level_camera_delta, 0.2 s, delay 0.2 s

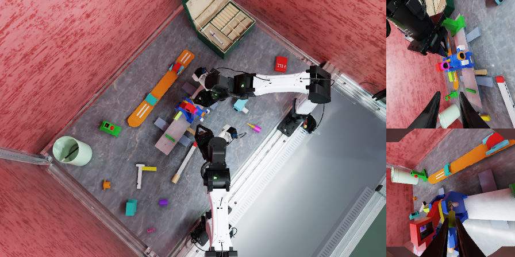R 20 1168 362, -67 74 -1, 61 57 56, 11. L 32 1109 223, -30 55 78, 29 83 -47, 31. Camera 1323, 0 98 20, 100 0 0

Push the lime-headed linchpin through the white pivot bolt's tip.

R502487501470509475489 L460498484514527468501
